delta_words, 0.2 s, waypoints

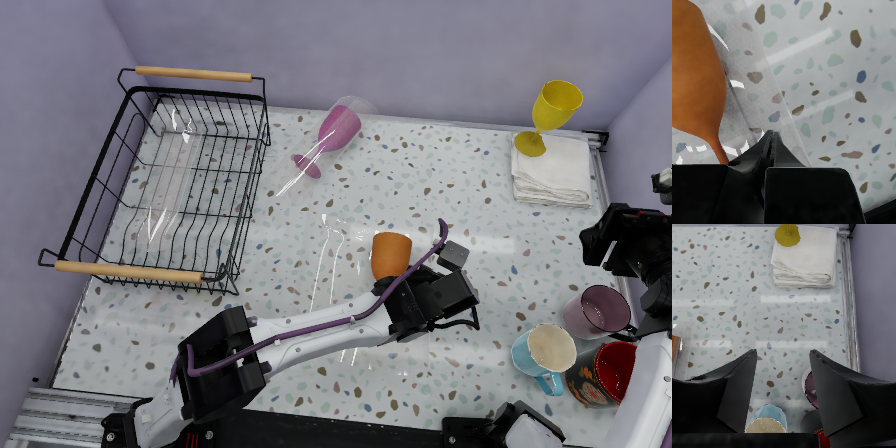R 416 605 280, 7 52 85, 100 1 -9, 56. L 153 806 227, 29 82 50, 87 -1 -50, 0. Camera 867, 0 90 44, 100 0 0

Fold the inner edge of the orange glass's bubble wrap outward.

R right 0 tipaway 0 open 1 L right 11 down 10 near 3 ccw 2 tipleft 2
